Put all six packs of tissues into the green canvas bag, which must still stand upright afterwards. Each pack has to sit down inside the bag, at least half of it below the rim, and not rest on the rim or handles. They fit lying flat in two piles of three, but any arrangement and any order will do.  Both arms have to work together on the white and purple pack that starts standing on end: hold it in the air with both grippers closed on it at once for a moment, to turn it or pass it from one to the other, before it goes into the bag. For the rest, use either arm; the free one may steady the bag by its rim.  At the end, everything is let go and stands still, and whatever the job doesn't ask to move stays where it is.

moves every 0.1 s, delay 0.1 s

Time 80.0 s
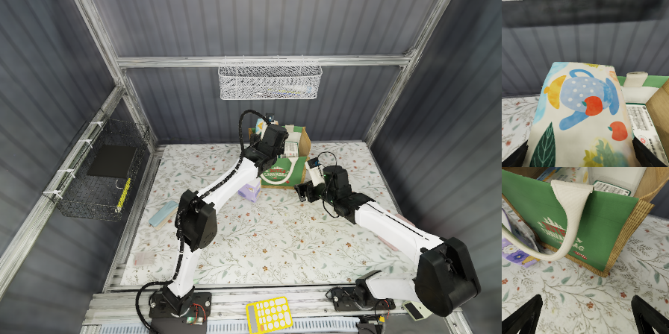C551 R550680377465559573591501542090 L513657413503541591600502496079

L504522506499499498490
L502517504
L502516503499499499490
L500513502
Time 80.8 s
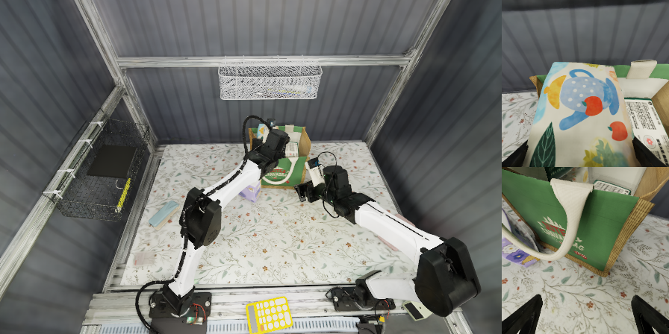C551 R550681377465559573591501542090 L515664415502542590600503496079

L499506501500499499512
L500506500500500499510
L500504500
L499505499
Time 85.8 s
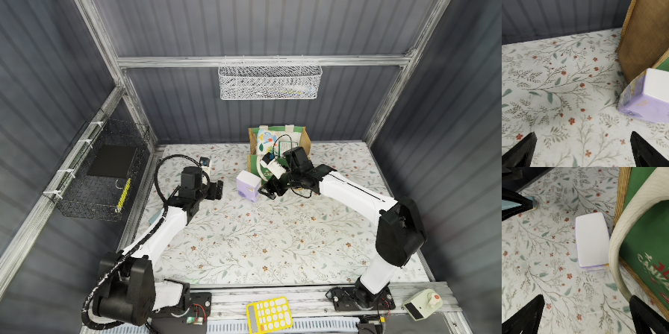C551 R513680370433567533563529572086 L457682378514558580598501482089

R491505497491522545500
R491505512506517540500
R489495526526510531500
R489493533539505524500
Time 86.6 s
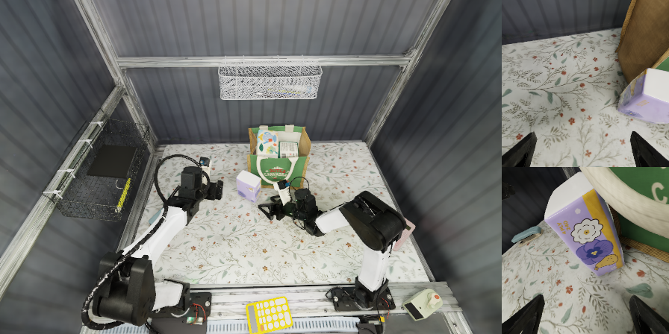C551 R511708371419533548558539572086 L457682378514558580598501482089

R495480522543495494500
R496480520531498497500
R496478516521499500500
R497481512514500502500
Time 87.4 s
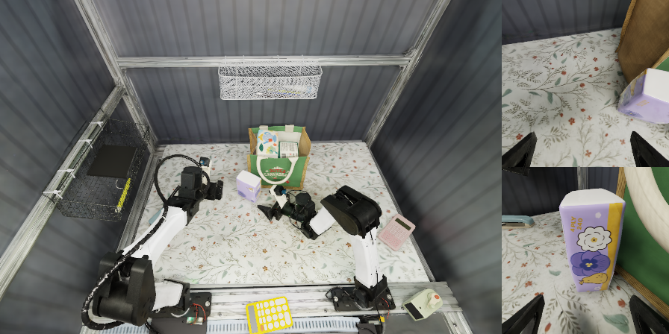C551 R510709376417520553554503584086 L457682378514558580598501482089

R498489506505501502500
R499492505503501501500
R500497502
hold
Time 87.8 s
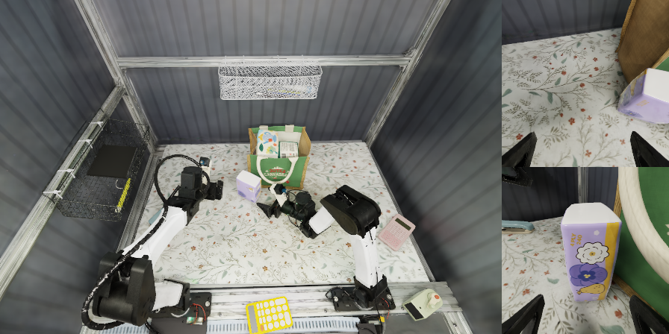C551 R509706377417515554554500584086 L457682378514558580598501482089

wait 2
R497498504501501502500 L500497495495493491495
R494495508502501504500 L500495489490486482495
R486496515504501507500 L500476483487475468500
R480498519504501508500 L500458478485466457500
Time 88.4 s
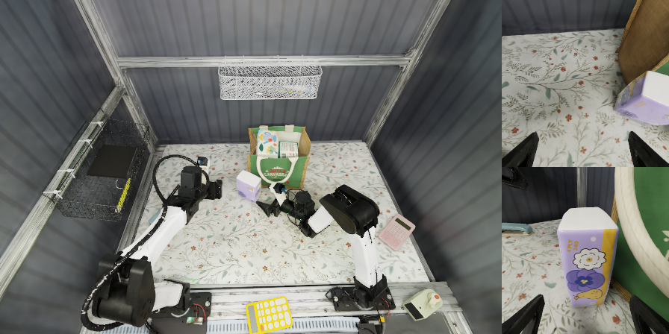C551 R508705379417512555555499584086 L457680377513560579599491490085

R476501518503501509500 L501444475484459450500
R474501513503500508500 L502440473482456446500
R480500507502499506500 L509444468478455447500
R485501504500499505500 L515448465475455449500
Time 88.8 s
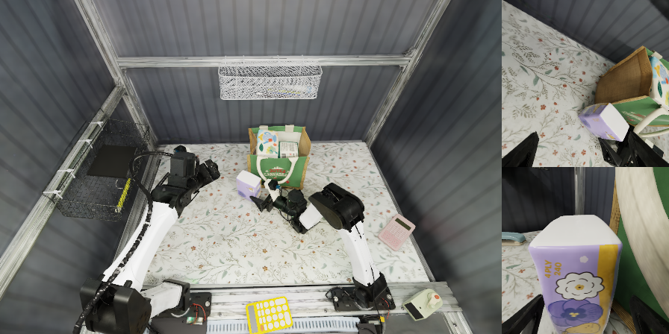C551 R500706386417503555555498583086 L458652373514558580575441530085

R492501501499499503500 L528454463471462457500
R495503499 L537464466467469465500
R496504497 L547485471465484478500
R496504496 L553500474465496489500
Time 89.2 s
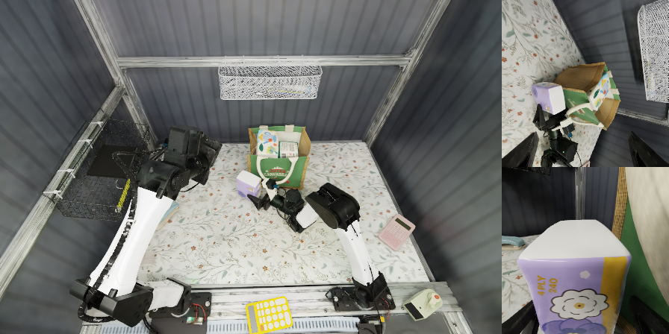C551 R499705387417501555555498583086 L470628367521562576538423552085

R496504497497499501460 L543515481472502498500
R496503497497499501460 L534519487479506502500
R497503497498500500460 L517522490485504504500
R498503498498500500460 L508516494491502503500
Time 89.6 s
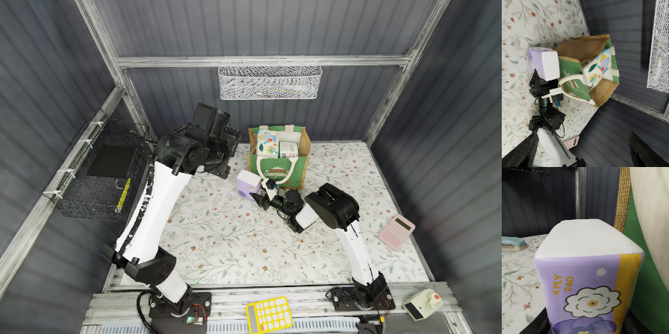C551 R499705387417501555555499583050 L485623365528572563533431564085

R499503498498500500460 L504515496493501503500
R499503499499499500460 L504514497494500503500
R500503499499499499460 L504513497494501503500
R500503499 L504513498495501503500
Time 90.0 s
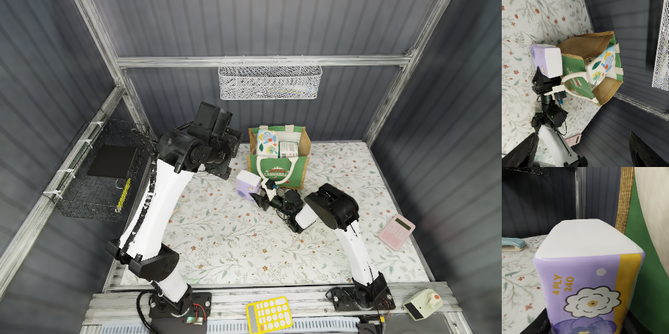C551 R499706387417501555555500583049 L485624364528574562533432566085

R500501497499501499490 L504514499495501503500
R500498496 L504515499494501503500
R496491483499502499490 L504514499495501503500
R493483471498502500490 L502512500496500502500
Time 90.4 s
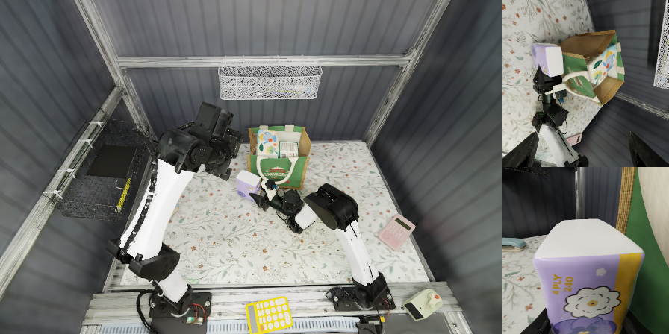C551 R498706386417501556556500583049 L486625364528575560534434567085

R489468453496498504490 L501505499
R486453445496494508490 L499502499
R496427455498491515490
R506405469502489521490
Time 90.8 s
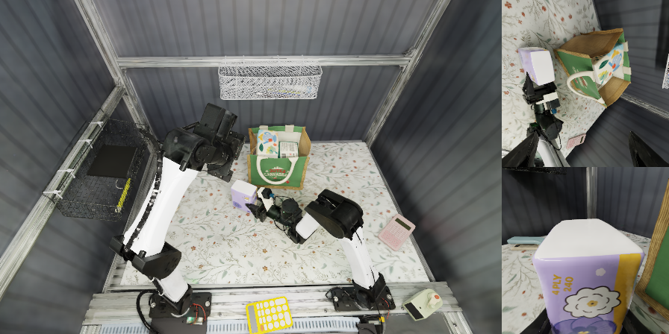C551 R494702370414504551551506586049 L487627364527577558535436569085

R515393487515488518490
R520394497526488513490 L499498499
R518405505543492502490 L499497499
R513412509557496494490 L499497499
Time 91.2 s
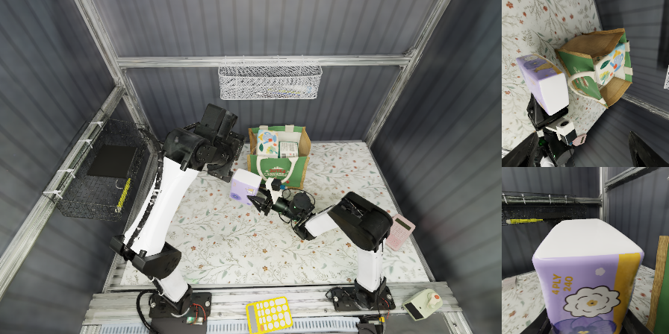C551 R497674367410485541541504591049 L487628364526578557535437569085

R506423508562500490490 L499497499
R504432506562502488490 L500497499
R504446503548503492490 L500497499
R506455503535503496490 L500496499
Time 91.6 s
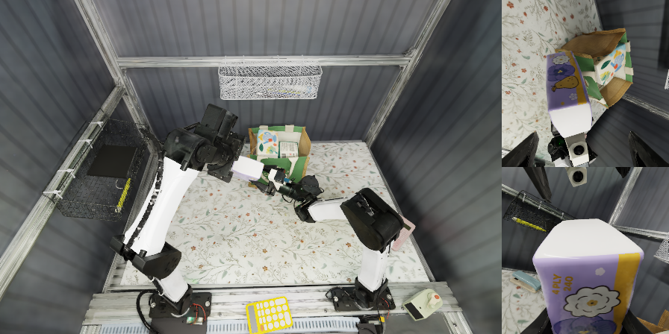C551 R497655372408473528538455581049 L487628364526578557535437569085

R507467500522503498490 L499496500
R507475499515502500490 L499497500
R507479498510502500490 L500498500
R507479498508502501490 L500498501
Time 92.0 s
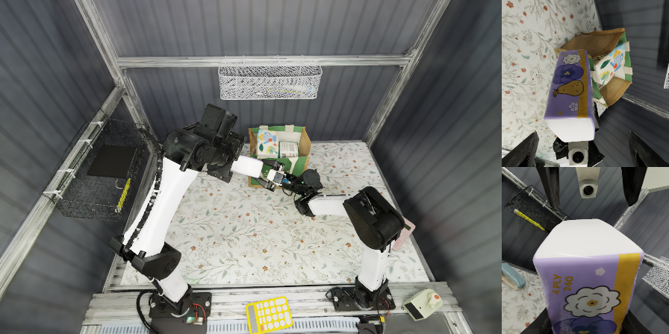C551 R497650372407472523536440572049 L486628363527577557535437569085

R508478499508503502490
R508477500507503502490
R507478499507502503490
R505482499505501502490
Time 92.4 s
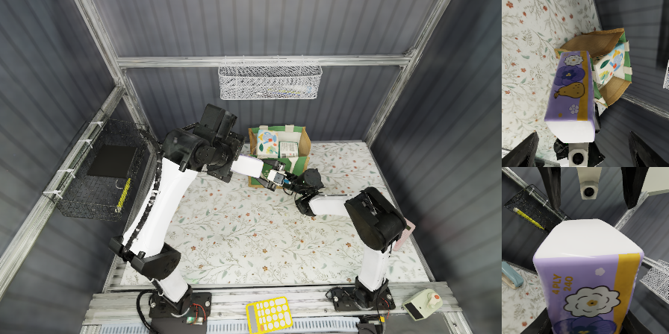C551 R498648372407471523536437569049 L486628363527577558535437569085

R502491499503501501490
hold
hold
hold
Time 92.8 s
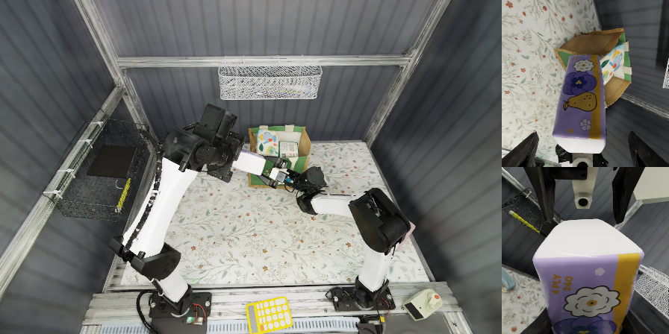C551 R499644372408469522538435566049 L486627363527577558535436569085

hold
hold
hold
R500502501
R501502501
R500502501
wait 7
L503501508502500499500
L506501515505499498500
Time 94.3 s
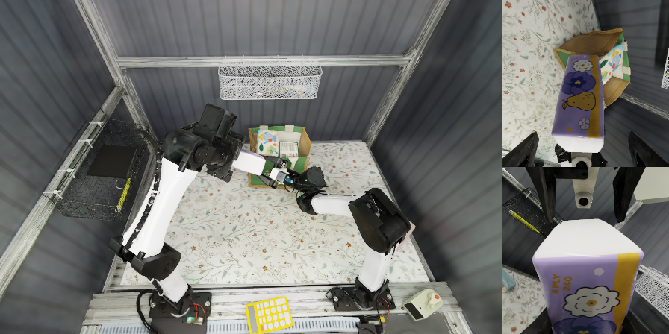C551 R499644372408469522538435566049 L486627363527577558535436568085

L507513522506498498500
L507525526505497498500
L504524519504498498500
L501512513505498498500
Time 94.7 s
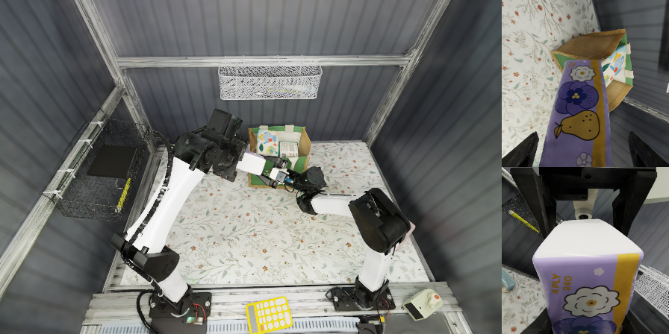C551 R499644372408469523538435566049 L490637370525577558535436569085

L497498505505498497500
L495492499504499498500
L494491496503499498500
L493494496
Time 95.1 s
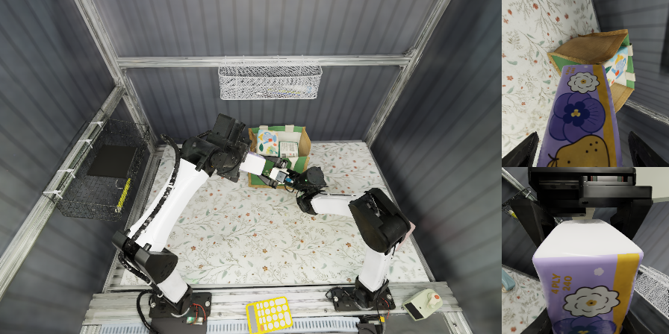C551 R499644372408469523538435566049 L490638372526575561534434567085

L494496496501499499460
L494497496500499499460
L494497496500499500460
R500502499 L494496497501499499460
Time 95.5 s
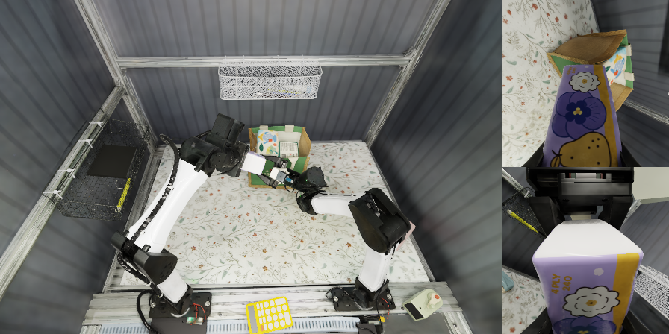C551 R499644373408468523539435566048 L490638372526575561534434567048

R500502499 L495496497501499499460
R500502499 L495496497501499499460
L495496497500499500460
L496496498
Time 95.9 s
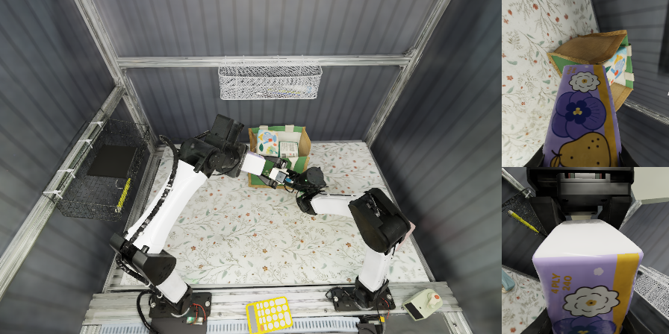C551 R499644372408468523539435566048 L490638371526575561534434567047

L497496498
L497496499
L497496499
L497496499
L497496499
R501502501 L497496500
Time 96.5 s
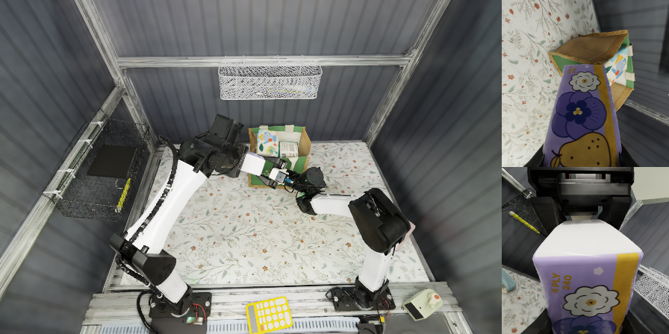C551 R499644372408468522538435566048 L490638371526575560533434567047

R501502502 L498497500
R502502502 L498497501
R502502503 L498497501
R502503503 L498498501
